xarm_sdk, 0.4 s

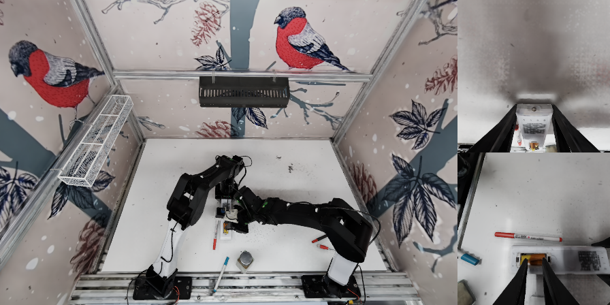R 212 72 47, 0 62 -78, 100 -1 -1, 19. L 339 77 15, -14 2 -99, -1 -100 -2, 49. Camera -99 85 884, 64 -2 -76, -1 -100 2
right.set_servo_cartesian([211.9, 72.1, 47.0, -179.2, -38.6, 89.1])
right.set_gripper_position(179)
left.set_servo_cartesian([339.1, 77.4, 14.6, -179.0, 7.8, -0.7])
left.set_gripper_position(457)

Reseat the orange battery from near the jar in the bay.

right.set_servo_cartesian([210.7, 74.8, 33.8, -179.2, -38.5, 89.0])
right.set_gripper_position(174)
left.set_servo_cartesian([347.4, 67.8, 7.7, -180.7, 5.3, -0.5])
left.set_gripper_position(54)
